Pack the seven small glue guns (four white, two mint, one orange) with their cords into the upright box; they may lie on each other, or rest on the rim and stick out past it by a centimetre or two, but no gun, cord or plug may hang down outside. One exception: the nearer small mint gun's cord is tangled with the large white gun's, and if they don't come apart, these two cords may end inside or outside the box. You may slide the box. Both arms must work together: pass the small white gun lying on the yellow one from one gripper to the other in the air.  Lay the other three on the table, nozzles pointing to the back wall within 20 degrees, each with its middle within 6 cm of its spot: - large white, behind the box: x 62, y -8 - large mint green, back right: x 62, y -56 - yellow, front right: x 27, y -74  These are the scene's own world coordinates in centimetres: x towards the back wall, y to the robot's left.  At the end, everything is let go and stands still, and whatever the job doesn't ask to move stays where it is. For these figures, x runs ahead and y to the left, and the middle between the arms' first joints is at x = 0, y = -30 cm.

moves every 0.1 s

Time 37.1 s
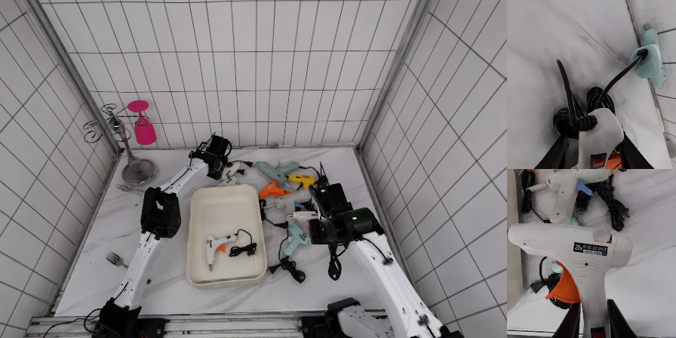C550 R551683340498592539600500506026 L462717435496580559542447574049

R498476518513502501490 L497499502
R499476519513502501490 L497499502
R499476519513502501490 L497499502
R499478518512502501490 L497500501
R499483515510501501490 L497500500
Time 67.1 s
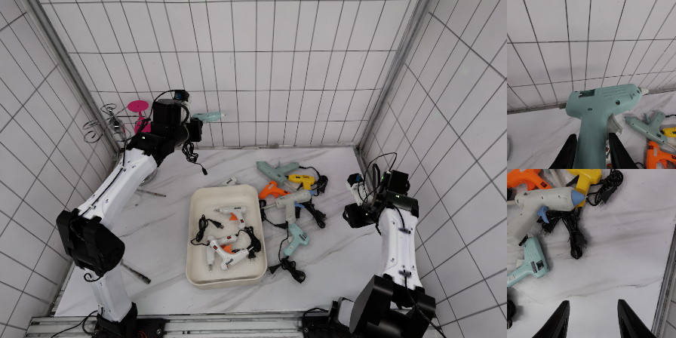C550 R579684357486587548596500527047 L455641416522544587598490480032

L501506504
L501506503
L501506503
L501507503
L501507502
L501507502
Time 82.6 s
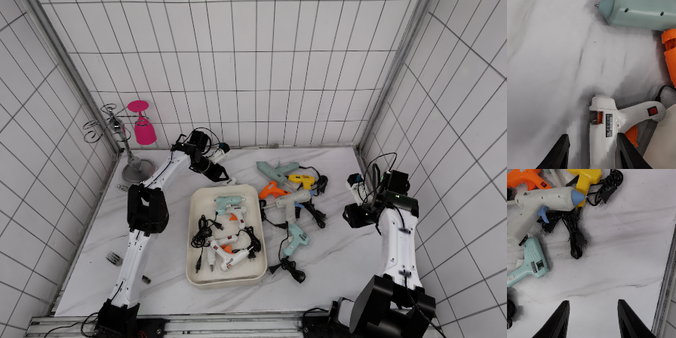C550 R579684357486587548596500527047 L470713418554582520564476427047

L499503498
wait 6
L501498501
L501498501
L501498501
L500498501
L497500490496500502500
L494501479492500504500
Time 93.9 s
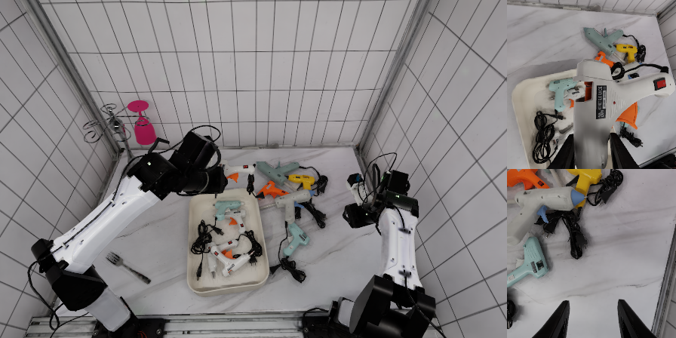C550 R579684357486587548596500527047 L478650361532578554594470486034

L486486472507464499490
L483489472506464500490
L481492475506464501490
L480493478506463501490
L481503480505466501490
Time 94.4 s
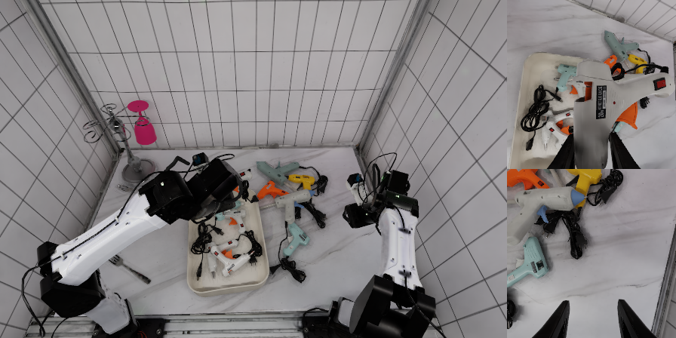C550 R579684357486587548596500527047 L480649348514577562593468518034

L482517479502470502490
L480530484500477502490
L480539491499483503490
L482541496499487502490
L487518499503491499490
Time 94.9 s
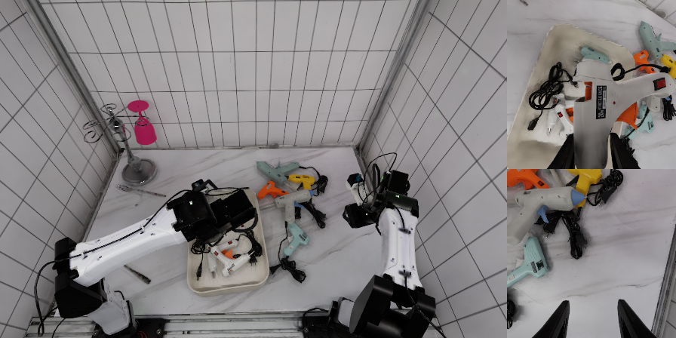C550 R579684357486587548596500527047 L478666341498582557588474540034

L489512498504496495490
L488516496503499493490
L485527492501501494490
L490518495501501496490
L493520494501504495490
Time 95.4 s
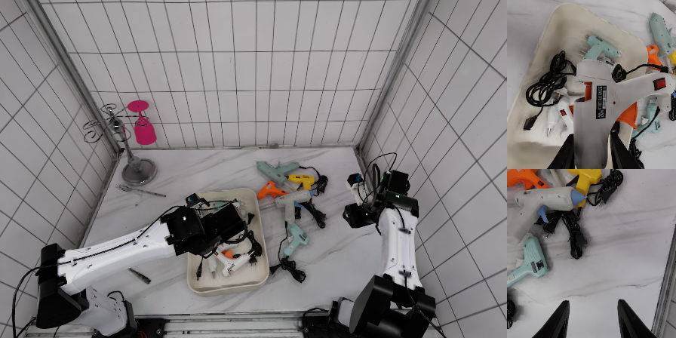C550 R579684357486587548596500527047 L475676338505582556585467541034

L492525491501506495490
L486535486500508495490
L488527488499507498490
L490531487498508499490
L490538485496510500490
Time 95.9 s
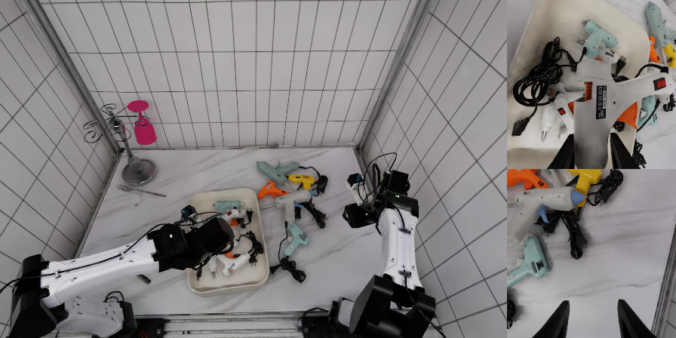C550 R579684357486587548596500527047 L473686335517581557583457535034

L486544482496510500490
L487531487498508500490
L492520491500507498490
L496513495502506497490
L495513495502505497490
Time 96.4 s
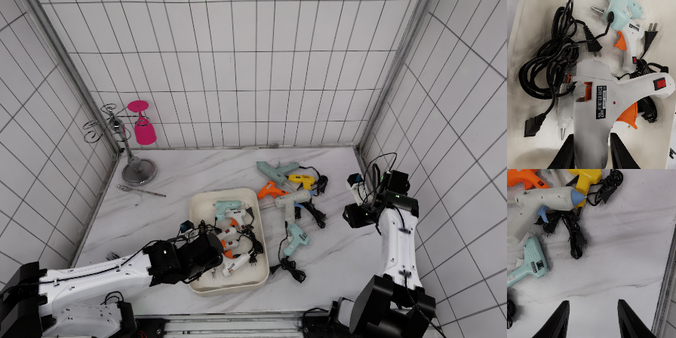C550 R579684357486587548596500527047 L469700329524583550585458531034

L494511496503505498490
L495509497503504498490
L495506498503504499490
L496506499502503500490
L495506498502503500490
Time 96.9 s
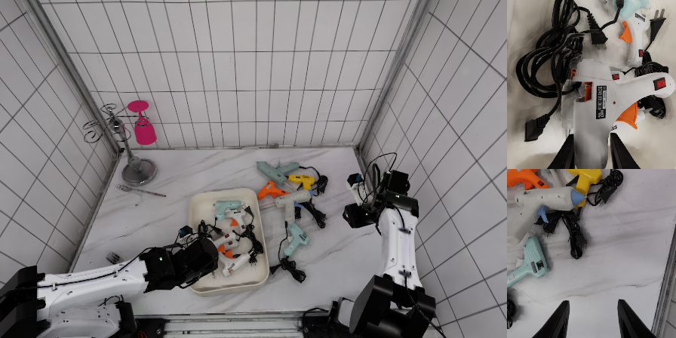C550 R579684357486587548596500527047 L468704327528582549584454528034

L495507498502503500490
L494507497502503500490
L495504498502503501490
L496502499502503502490
L496500500502502502490
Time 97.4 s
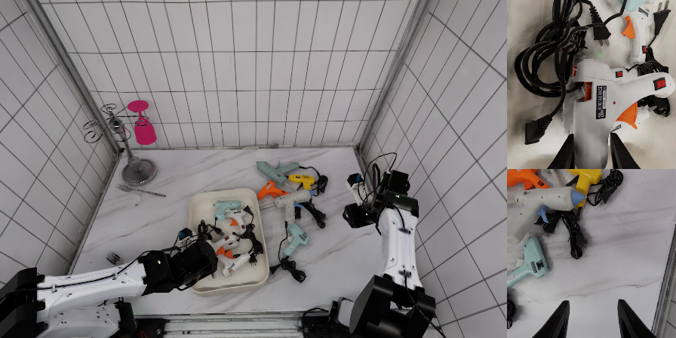C550 R579684357486587548596500527047 L468706327531582549584453527034

L495501500502502502490
L495501500502502502490
L495501500502502503490
L495500500502501503490
L496500500
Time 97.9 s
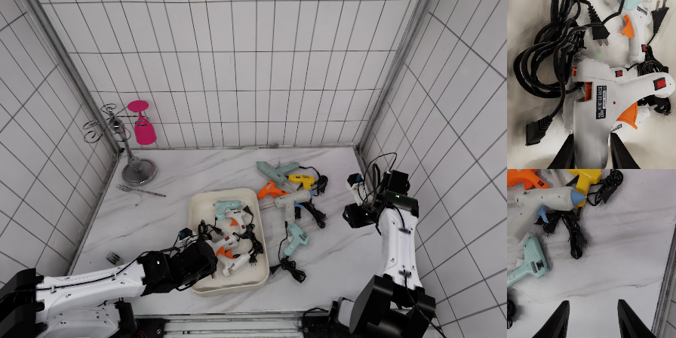C550 R579684357486587548596500527047 L468706326531582549585453525034

L496500500
L496501500
L496500501
L496500501
L496500502
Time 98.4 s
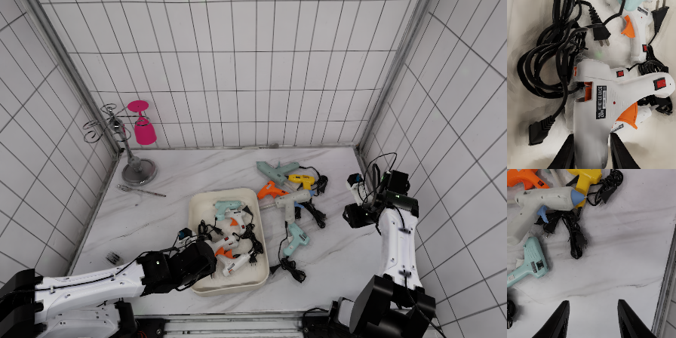C550 R579684357486587548596500527047 L467706326531582549585454524034

L497500502
hold
hold
hold
hold
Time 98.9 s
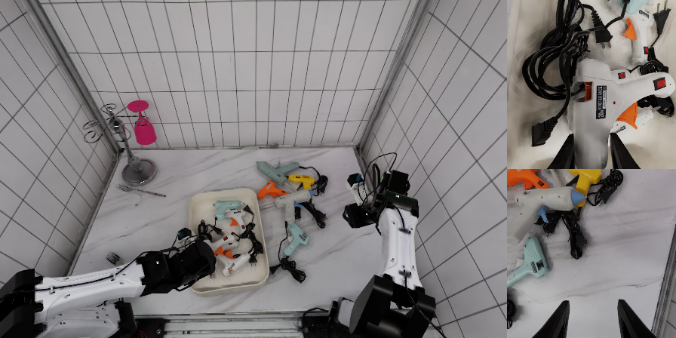C550 R579684357486587548596500527047 L467706327529582550586454524034

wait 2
L501500500499500499515
L501500500499500499515
L501500499499500499513
hold
L502500499
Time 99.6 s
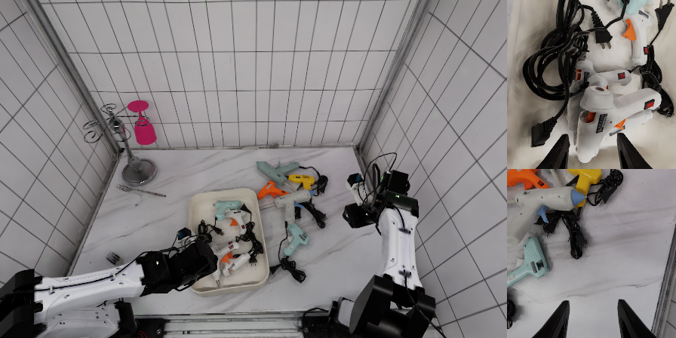C550 R579684357486587548596500527047 L467706327529582550585454524047

hold
L501478500
L501455500
L500445513498497502500
L497450525496494506500
